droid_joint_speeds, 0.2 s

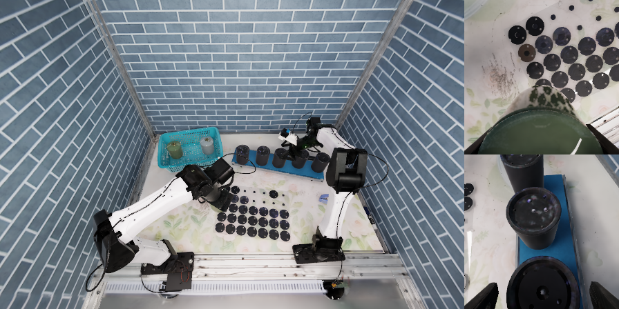R joints -7 118 99 -57 -44 -71, 453 -241 139, 23 67 -70, 94 -35 -2, 84. L joints -53 77 74 -69 -5 -17, 182 92 202, 25 -17 -95, -58 -81 -1, 78. Camera -154 53 883, 63 -3 -78, -6 -100 -1

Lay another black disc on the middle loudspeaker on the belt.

[0.02, 0.01, 0.01, 0.01, 0.14, 0.01, 0.06, 0.00, 0.00, 0.00, 0.00, 0.00, 0.00, 0.26]
